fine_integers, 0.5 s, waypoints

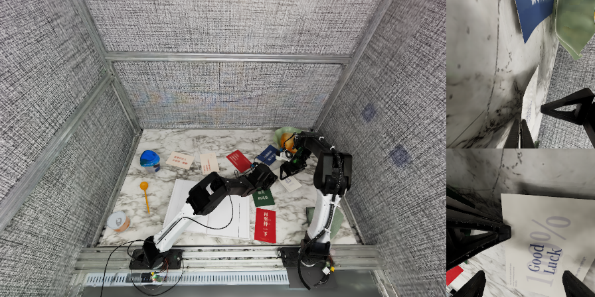R 363 -300 45, -19 27 -94, 48 -81 -33, 77. L 372 -249 17, 44 -78 -44, 22 -39 90, 2. Camera -141 52 868, 64 -2 -77, -2 -100 2
36263,-29994,4494,-27156,-7565,1623,7655,37162,-24919,1697,19796,5191,3215,160

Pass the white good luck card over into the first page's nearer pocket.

35295,-27978,12494,-26322,-4626,318,7782,36686,-23411,8197,19637,5327,3428,0
